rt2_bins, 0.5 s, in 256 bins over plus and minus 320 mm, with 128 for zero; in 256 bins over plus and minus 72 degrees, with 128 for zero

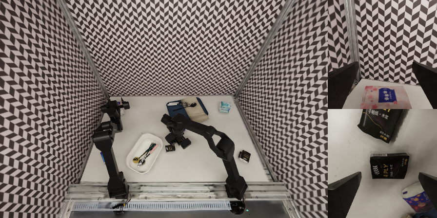R 301 -30 50, 9 -15 -99, 84 54 0, 85. L 563 422 160, 98 21 7, 21 -98 0, 79. Camera -110 67 878, 63 0 -78, -1 -100 -1

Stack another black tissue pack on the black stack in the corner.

0 128 127 120 128 127 128 0 128 128 128 128 128 128 21
